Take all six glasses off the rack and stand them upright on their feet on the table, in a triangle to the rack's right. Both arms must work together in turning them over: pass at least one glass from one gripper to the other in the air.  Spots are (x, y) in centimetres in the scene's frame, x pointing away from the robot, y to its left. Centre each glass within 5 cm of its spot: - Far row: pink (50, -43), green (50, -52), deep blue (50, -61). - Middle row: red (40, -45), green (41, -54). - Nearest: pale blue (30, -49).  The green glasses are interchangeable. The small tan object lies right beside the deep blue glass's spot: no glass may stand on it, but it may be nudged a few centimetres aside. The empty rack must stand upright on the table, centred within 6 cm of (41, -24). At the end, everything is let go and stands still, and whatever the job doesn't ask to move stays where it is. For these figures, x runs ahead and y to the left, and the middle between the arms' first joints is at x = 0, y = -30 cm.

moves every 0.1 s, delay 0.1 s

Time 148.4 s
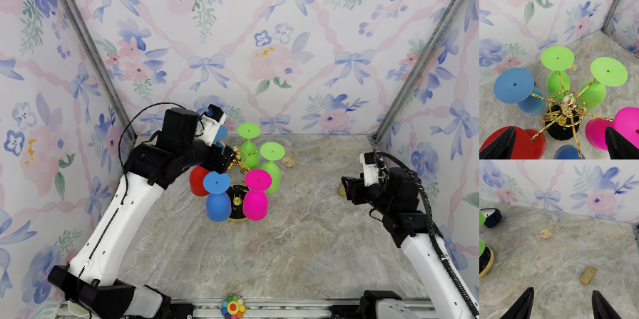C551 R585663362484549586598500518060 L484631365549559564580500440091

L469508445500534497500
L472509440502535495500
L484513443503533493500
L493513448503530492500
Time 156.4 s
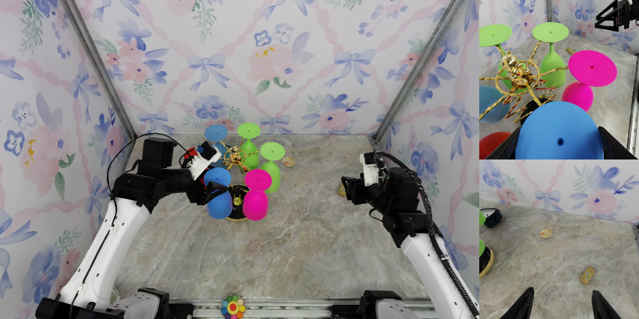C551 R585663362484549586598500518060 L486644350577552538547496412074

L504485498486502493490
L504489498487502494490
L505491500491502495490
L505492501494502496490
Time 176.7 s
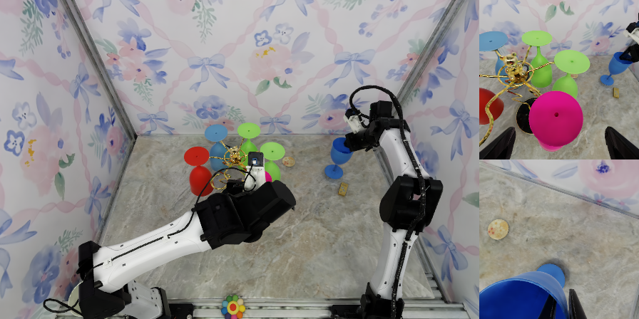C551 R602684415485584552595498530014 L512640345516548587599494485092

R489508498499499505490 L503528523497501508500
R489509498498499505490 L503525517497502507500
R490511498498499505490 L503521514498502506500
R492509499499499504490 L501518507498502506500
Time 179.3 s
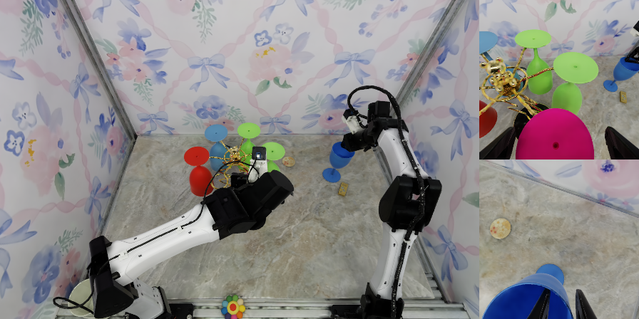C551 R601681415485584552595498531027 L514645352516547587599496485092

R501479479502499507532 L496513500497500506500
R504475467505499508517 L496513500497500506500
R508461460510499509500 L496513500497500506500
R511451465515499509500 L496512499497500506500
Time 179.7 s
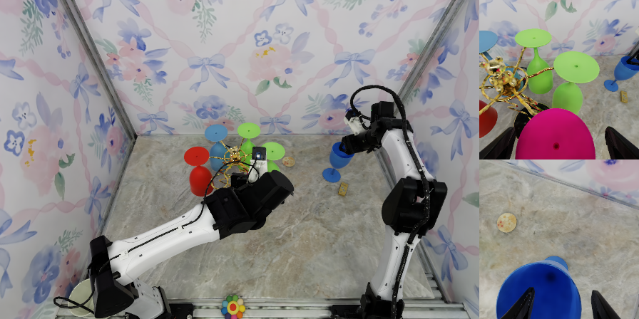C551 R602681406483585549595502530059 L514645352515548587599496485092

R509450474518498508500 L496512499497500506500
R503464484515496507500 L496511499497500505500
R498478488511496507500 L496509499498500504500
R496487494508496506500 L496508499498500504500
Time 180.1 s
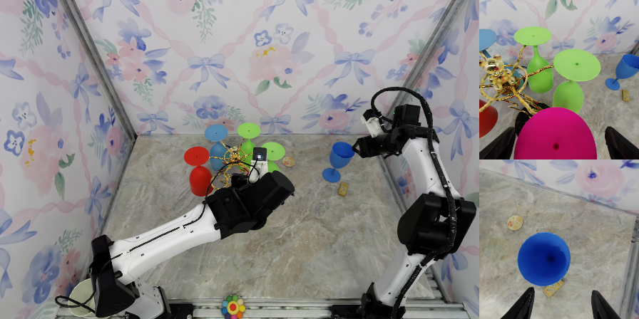C551 R606669399481578560596501529059 L514646352515548586599497485092

R495490496506496506500 L496508499498500504500
R495488498506497505500 L496508499498500504500
R495487498506497504500 L496508499498500504500
R496487498506497504500 L496508499498500504500
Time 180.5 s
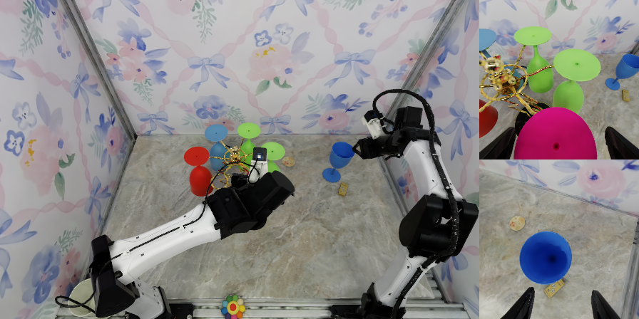C551 R606670399480578560595501530059 L514646352515548586599497485092

R496488497505497504500 L496508499498500504500
R496488497505497504500 L497506500498500503500
R495488497505498505500 L498504500
R496488497505498505500 L499502500
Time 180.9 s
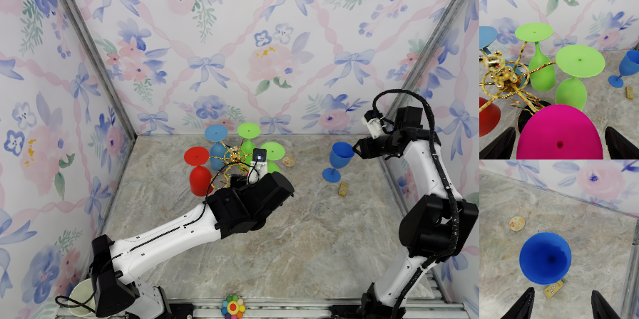C551 R606670399480577560595501530059 L513648352513550586599500485092

R496488497505498505500
R496488497505498505500
R496488497505498505500
R496488497505498505500
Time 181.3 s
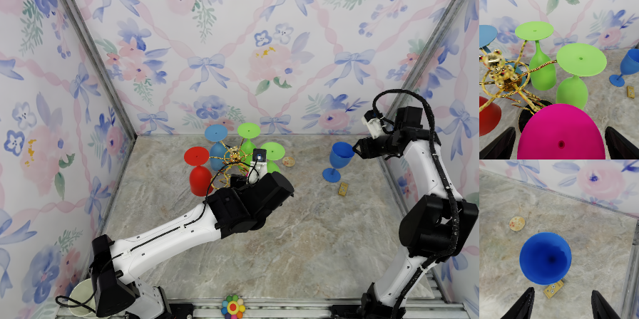C551 R606670399479577560595502530059 L513648352513550585599500485092

R496489497504498504500
R496491498503498503500
R497496500
R498500500
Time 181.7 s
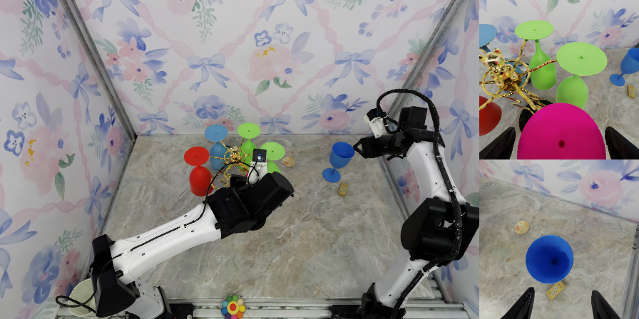C551 R605667398477574563595503532059 L513648352513551585599501485092

hold
hold
hold
L501499500501500500473
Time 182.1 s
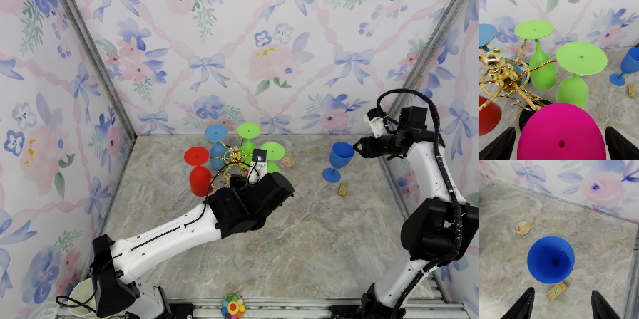C551 R605667398476574563595503532059 L513648352513551585599501485092

L501499500501500500473
L501499500500500500485
L500499500500500500491
L500499500500500500491
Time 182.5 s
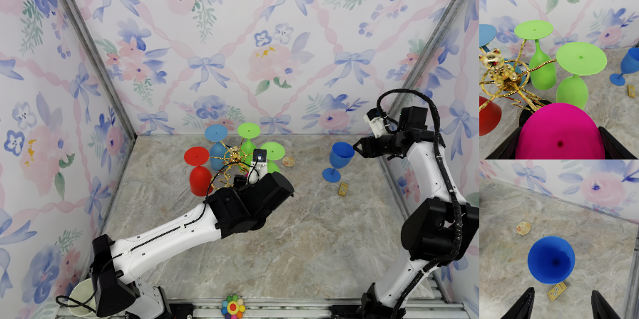C551 R605667398476574563595504532059 L513648352513551585599501484074

L500499500500500500491
L500495501
L500489501
L500485503498499501490
L500480504496499501490
L500479506494499503490
L499482505493499505490
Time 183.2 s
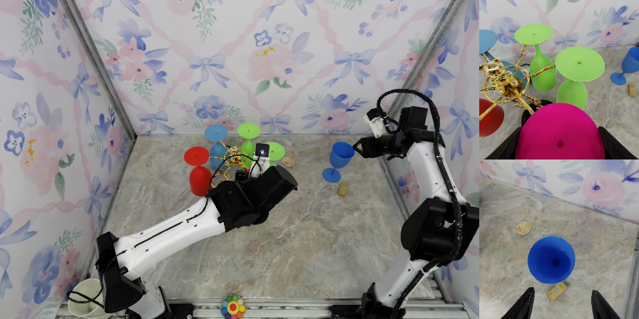C551 R605667398476574563595504532059 L514644354511554583599503485074

L496489505493499506490
L493495504493500506490
L490499503495500504490
L489499503497500502490
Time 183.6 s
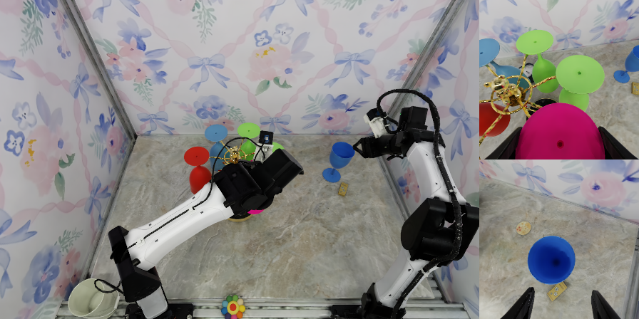C551 R605667398476574563595504532059 L513641357507560580599508485074

L493498502
L496497502
L498496500
L498496499
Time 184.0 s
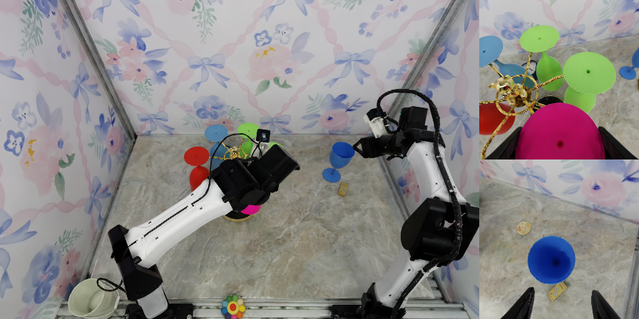C551 R605667398476574563595504532059 L511642358506562578598509485074

L499495499
L498495499
L498495499
L498495499
L498495499
L498495499
L498495499
L499495499
L499494500
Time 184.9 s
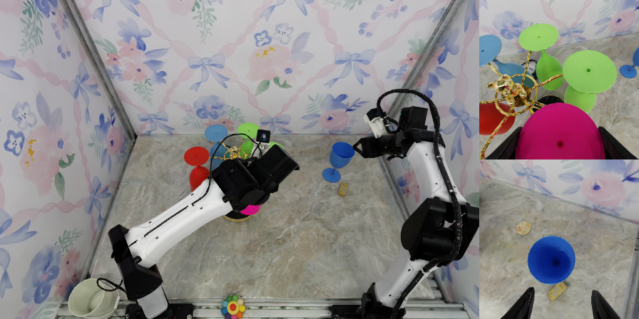C551 R605667398476574563595504532059 L511643357506562578598510484074

L499493500
L499494500
L499495500
L499495500
L500495500
L500495500
L500495500
L500495500
L500495500
L500495500
L500495500
L499496500
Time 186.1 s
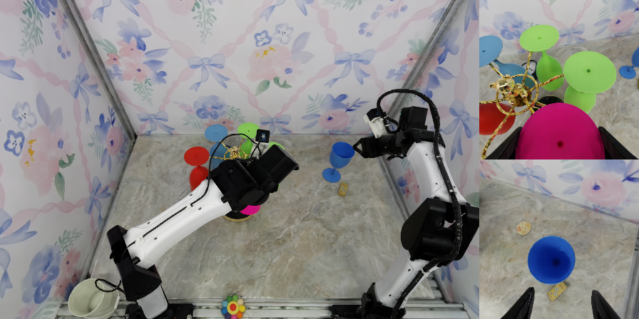C551 R605667398476574563595504532059 L511642357507561579598509484074

L500497500
L500498500
hold
hold
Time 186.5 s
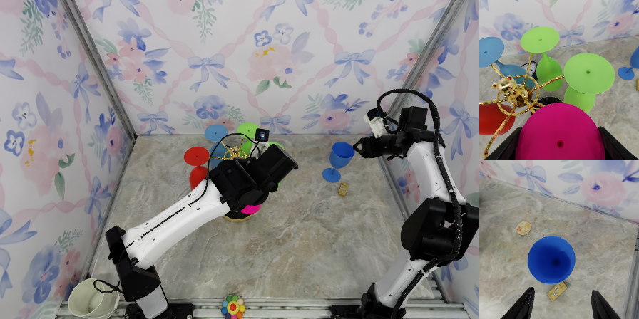C551 R605667398476574563595504532059 L511641357507561579598508484074

R497497498502500502500 L500495501
R494493496504500503500 L499491502501500498490
R486483490508500508500 L497490503
R480465485514500512500 L495489504
R472447481520499516500 L493492505501500499490
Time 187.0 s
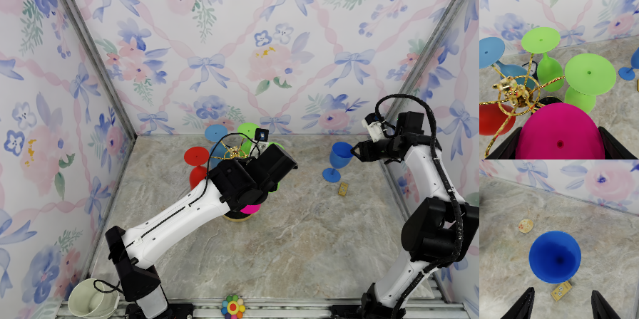C551 R602670395471573563594510531059 L510641358507561579599509485074

R468436481525498519500 L492495505500501500490
R466435480526496520500 L492496504
R465438480526495521500 L492498505
R464440480525493521500 L493501504
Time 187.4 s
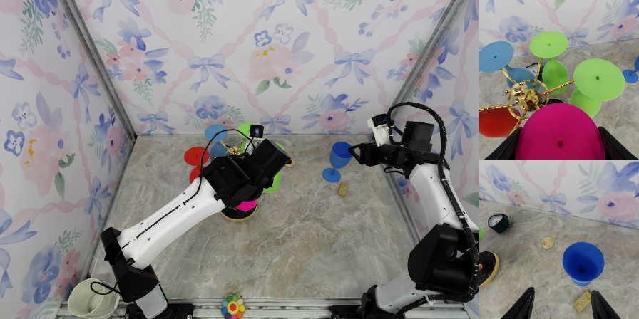C551 R593657387460552575592520535059 L507639360506560579599508486074

R464440479526491520500 L493503505
R464438478527490519500 L494503502
R463437475527488518500 L495501501
R462435473528486516500 L495501494
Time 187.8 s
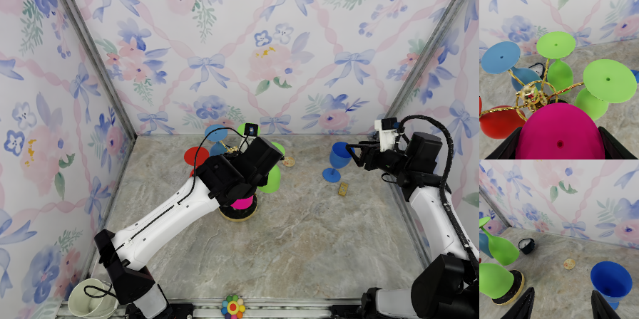C551 R584645380448527581584530545059 L504640361506561579599509486074

R463435471528486515500 L495501490500500500490
R464437469528486513500 L496502487
R466440468527486512500 L497501487
R468439465528486511500 L498502484
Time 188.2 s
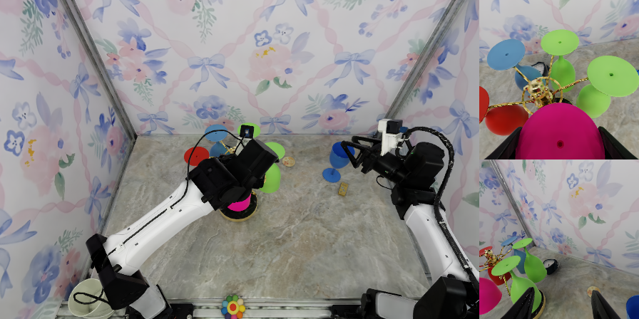C551 R574632373435500576573529562059 L502639358508560579598508485074

R469439463528486511500 L497503482
R469440460529485511500 L499500481
R470440458530486511500 L500496480500497500490
R472445459528487511500 L500496480497497497490
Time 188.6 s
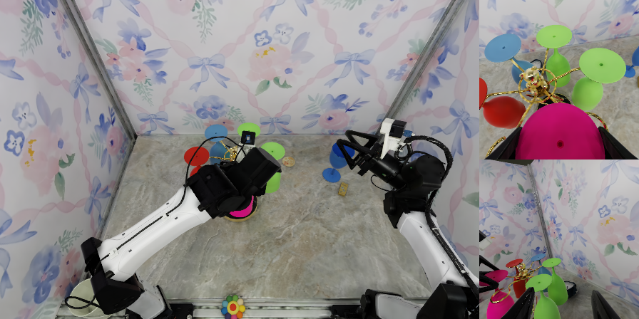C551 R565619364426477563560519578059 L504640352509561579598507483074

R474450462526488511500 L500495480494497493490
R477461473521491509500 L498491482490495488490
R479471485515494508500 L499491482486494484490
R483480498509498507500 L503489482482493477490
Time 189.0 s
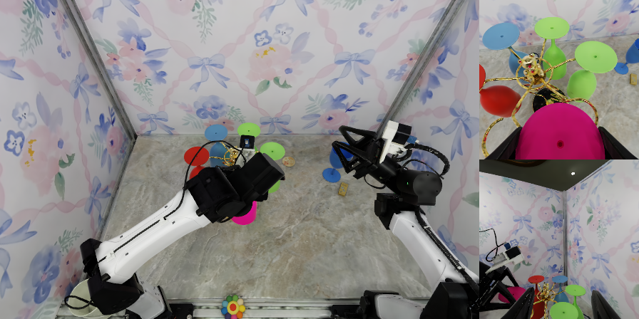C551 R555609354419461544547503588059 L504636347513564576599496486074

R486483505505501507500 L506491483479493473490
R491483508504504506500 L508493487478493472490
R495483509503505505500 L510494492479493472490
R499484508503505505500 L512494498480494470490
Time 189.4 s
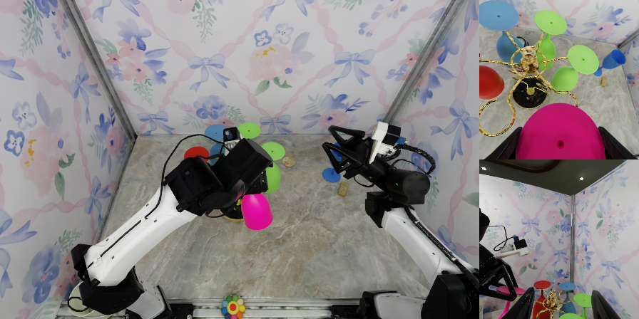C551 R550608354419458540544501590059 L504630344527569567594467496074

R501486509501505504500 L514493504481495468490
R502488509500504504500 L514488514484496464490
R502488508500504504500 L514480520488496459490
R502488507500504504500 L513477526492499456490
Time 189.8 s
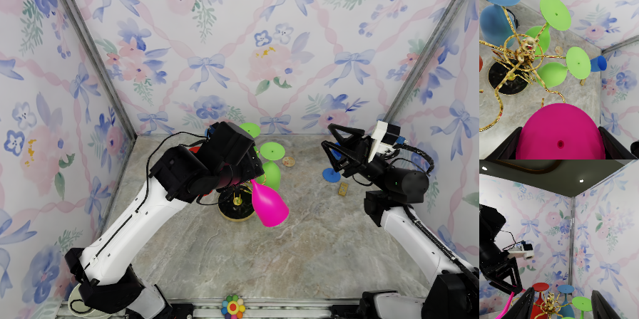C551 R550607354419457540545500589059 L503629349542569559580441513074

R502489507500504504500 L513475529495501454490
R502489507500504504500 L515473532499504454490
R502489507500504504500 L517469534502506453490
R502489507500504504500 L518465532505509454490
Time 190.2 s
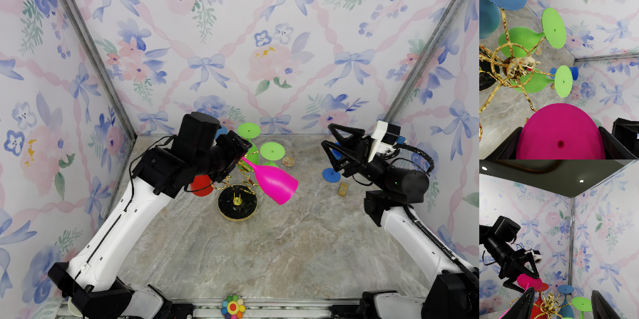C551 R550607355419457540545500589059 L500628360561553559550417523074

R502489507500504504500 L517460530507510454490
R501490506500503504500 L517455526509511455490
R501494505499502503500 L516451522509512455490
R501498504 L515452515509511462490
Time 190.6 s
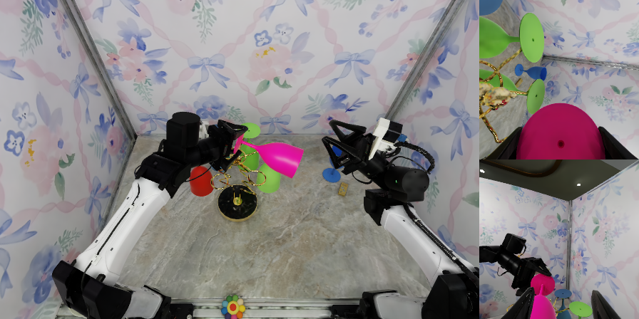C551 R550605356421455542547500588059 L502625371577525559514404522074

R501499502 L514457509509510469490
L512468504507509480490
L509481502505507488490
L507490502503505493490
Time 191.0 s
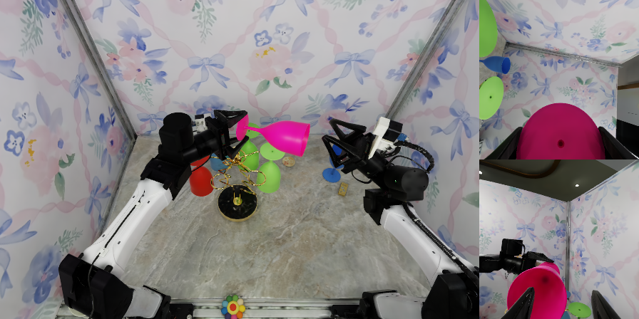C551 R550605356422455543548501588059 L504615373583503556492402516074

L505495503502504496490
L505500503501504498490
L505501503501504498490
L505501504500503499490
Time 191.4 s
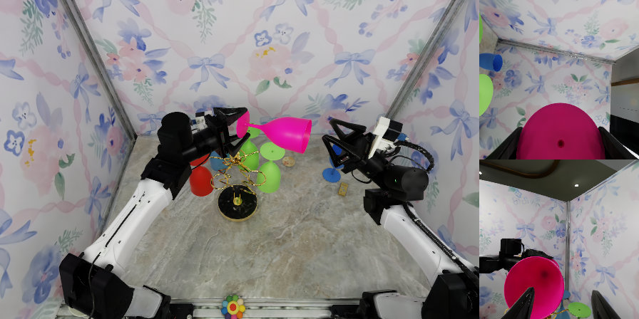C551 R550605356422455543548501588059 L504613372584500555490402515074

L505502504500503499490
L505502504500503499490
L505502504500503499490
L505502504500503499490
L505502504500503499490
L505502504500503499490
L504501504
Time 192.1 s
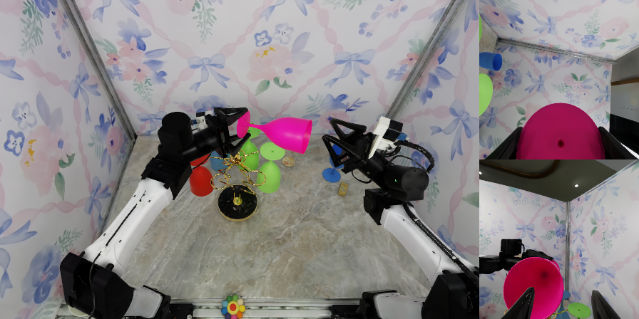C551 R550605356422454543548501588059 L505615373584500554490402516074

L502498501
L500494499
L499493499
L499494499
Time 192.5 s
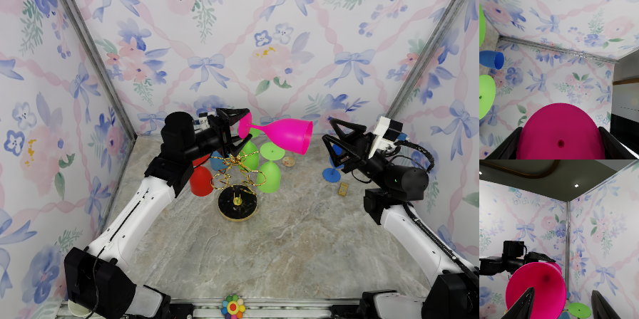C551 R551605356422454543548501588059 L506616374585501553490402517074

L499494499
L500494499
L500494499
L499494499
L500494499
L500494499
L499494499
R496500502500500500490 L499494499
R493501503500500500490 L500494499
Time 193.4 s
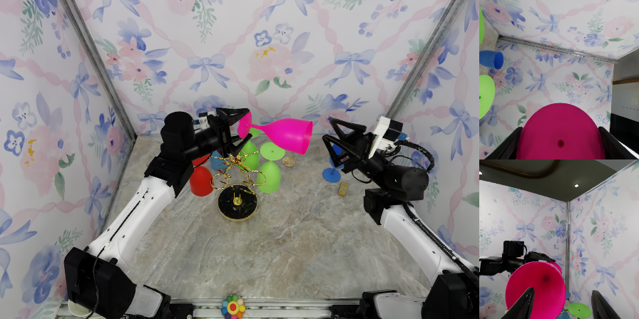C551 R550604356422454543548502588055 L506615374585500553490402517074

R484502508500500499495 L500494499
R479504513 L500494499
R476504517500501499490 L499494499
R477504518500502499490 L499494499
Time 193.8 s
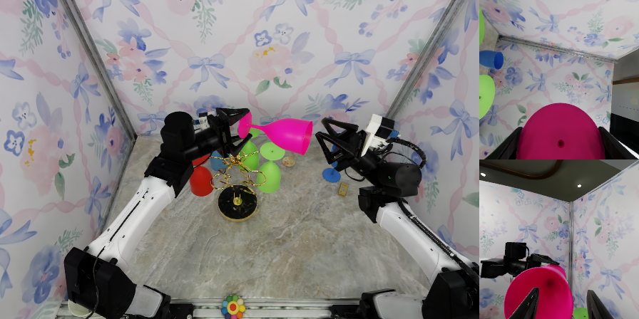C551 R544604358421454541545502589046 L506615374585500553490402517074

R480501517500503499494 L499494499
R482498515501503499500 L499494499
R486498512501503499500 L499494499
R490500511 L500494499
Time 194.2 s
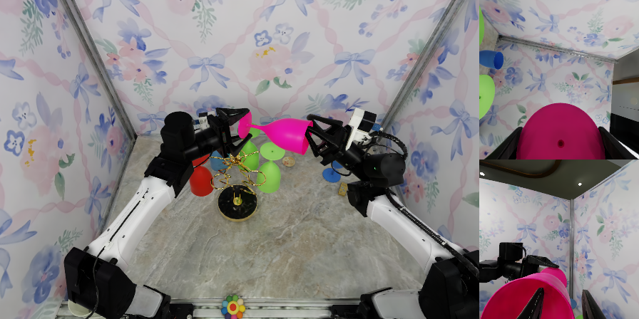C551 R537603362421454541545502589040 L506615374585500552490402516074

R495503508500502499460 L500495499
R498503506500502499460 L500495499
R500503505499501500481 L500495498
R500502506498501501487 L501494498503500500492
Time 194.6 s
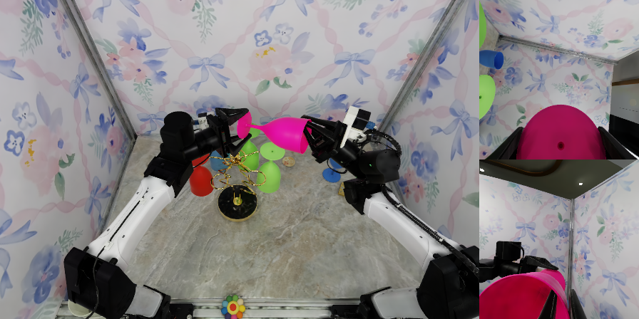C551 R536603362421455541546500589014 L505616374585501553490402518073

R500502506499501501487 L501494498503500500492
R500502506499501501487 L501494498503501500492
R500502505 L501494498503501500519
R501502505 L501494497503501500519
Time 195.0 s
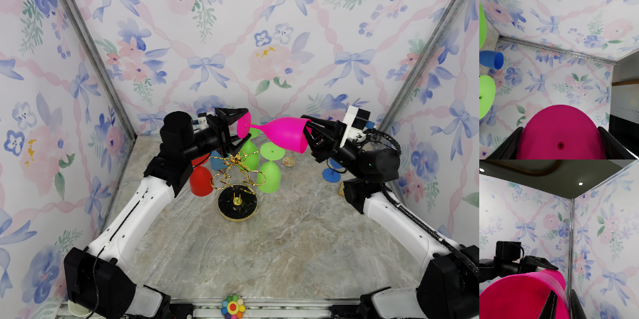C551 R535603363421455541546500589014 L505615374585500553489402517078

R504502503 L499495495503501500514
R506500500 L495497494
R514499498499502500490 L488498490
R520499497499503499490 L481500485502500502500
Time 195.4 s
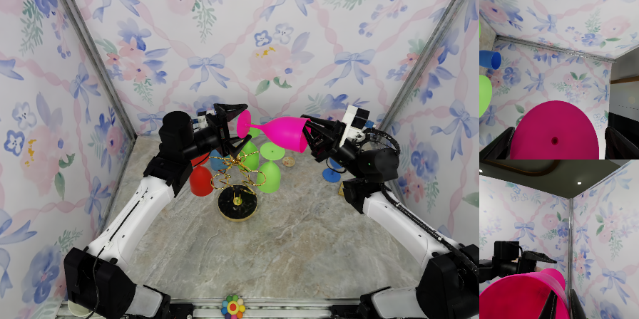C551 R536603363421455542546502589014 L504614374585499553489402516092

R527503506496507494490 L479503483504500506500
R529507514493509490490 L482506485505500511500
R527517532488513484490 L490513493508500520500
R524522546485516479490 L496520500509499527500
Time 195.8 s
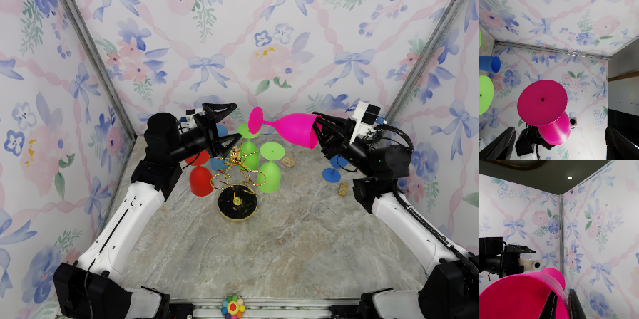C551 R545604369424463553555506583013 L497612371584500554494400508092

R522530553481516475490 L500520505512499532500
R521543558477516473490 L500524510513499536500
R518560557472514473490 L501533513512499539500
R517571552469512473490 L500538514511499541500
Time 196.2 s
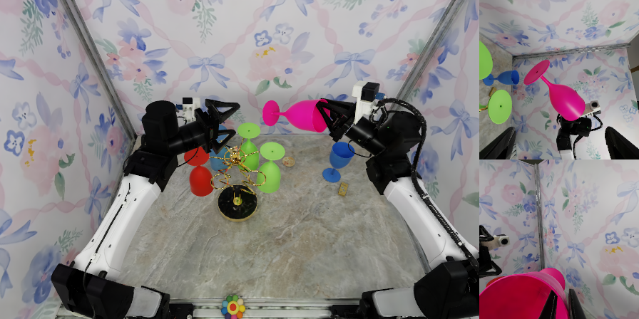C551 R551608385429490569569505572013 L497611373582513556522403490092

R512576541467508475490 L501540511510500542500
R510576533467506477490 L499539509510501542500
R506578525467506479490 L498539509510503543500
R502579520467506480490 L497539509510504544500
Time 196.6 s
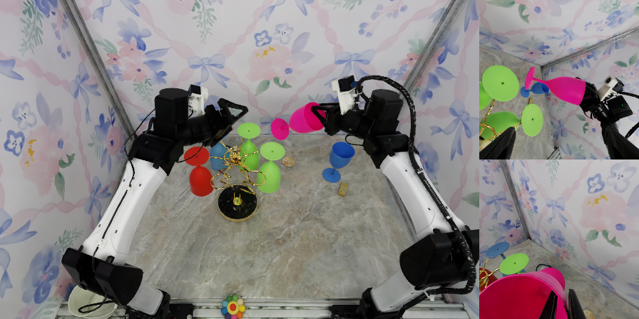C551 R554628399438529573578512561013 L499615377575531559553419476092

R499581516468508481490 L496539509510505544500
R494581514470509481490 L495540507509506544500
R495580511474511480490 L494539506509508543500
R497576512478513480490 L493537506509509543500
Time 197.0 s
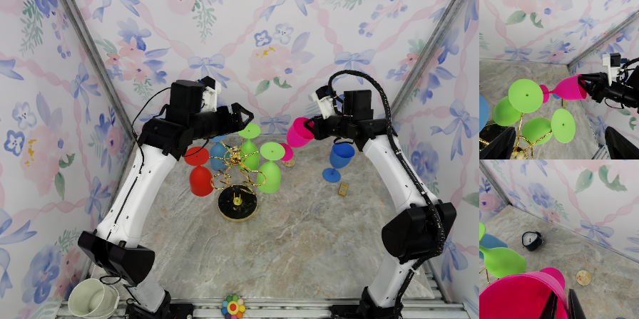C551 R553652405454562564586514548013 L500621382563547561576447462092

R499571511482513481490 L493536506508510542500
R500565512486513482490 L494536506508510542500
R502554510491511486490 L496538508505509537500
R502545508494509490490 L498540510503508532500
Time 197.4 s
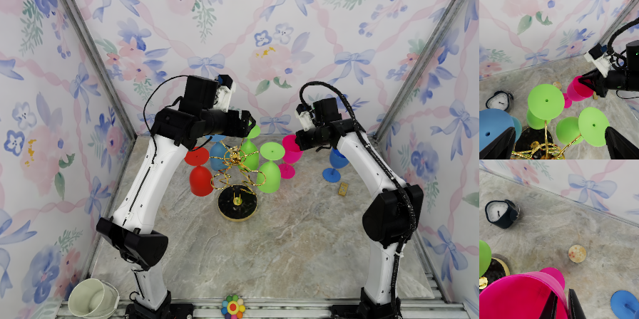C551 R551675407476581554593503536013 L501626386551558563584480450092

R502529506498506495490 L502542514501506525500
R501521504500503498490 L505542517499504519500
R499516504 L506536513498503513500
R497511504 L506528511499501509500
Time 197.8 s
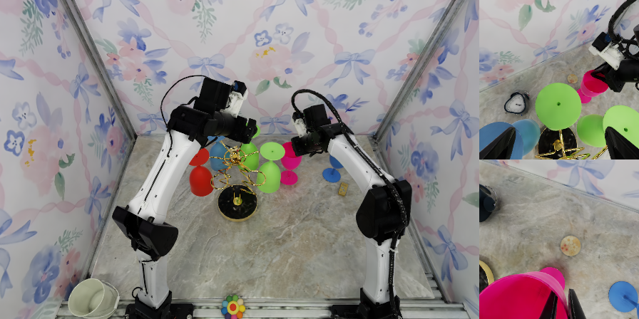C551 R553681407484584552595498531013 L503636391544566561584495446092

R495505505502499503490 L503516505500501506500
R494505504501499503490 L502511502500501505500
R494506503501498503490 L501513500498501505500
R495506503501498503490 L500514498497500505500
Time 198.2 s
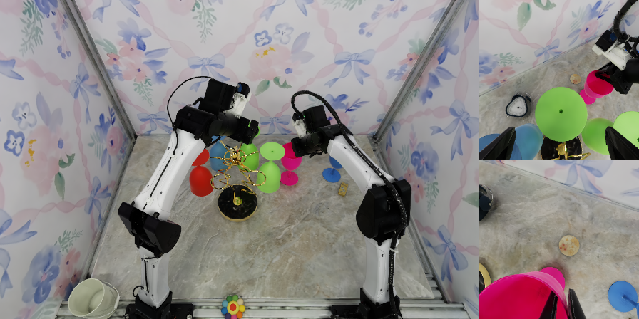C551 R553681408485583553595498530013 L503637393543565563583497445092

R495506503501498503490 L500514498497500505500
R495506503501498502490 L500514498497500505500
R495505503500498502490 L500514498497500505500
R495505503501498503490 L500514498497500505500
R494505503501498503490 L500514498497500505500
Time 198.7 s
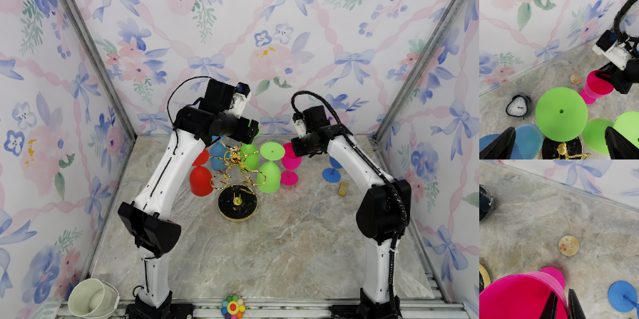C551 R553681408485583553595498530013 L503637393543565563584498445092

R494505503501498503490 L500514498497500504500
R494505503501498503490 L500512498497500503500
R494505503500498503490 L498510498497500503500
R494505503500498503490 L499508498498500502500
